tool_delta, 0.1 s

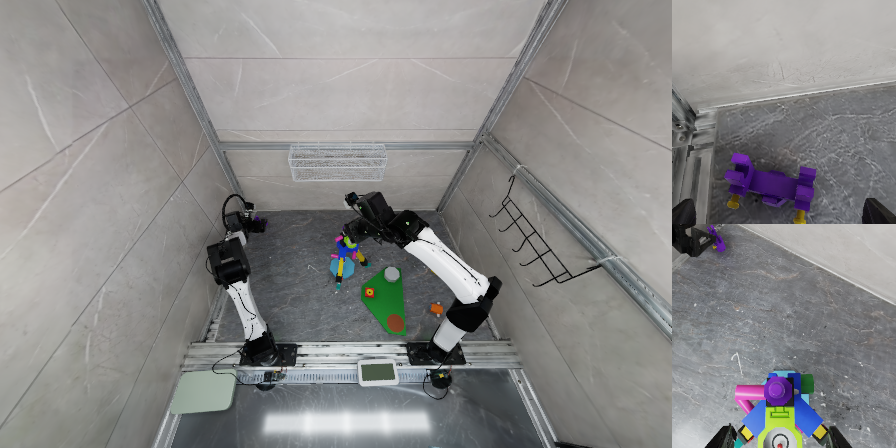R 57 558 456, -42 70 58, 82 2 58, 53. L -413 814 716, 12 48 87, 99 4 -16, 91. Camera 910, 0 76 65, 100 0 0

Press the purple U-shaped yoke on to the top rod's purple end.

R500500500500500500501 L486494508498497497499
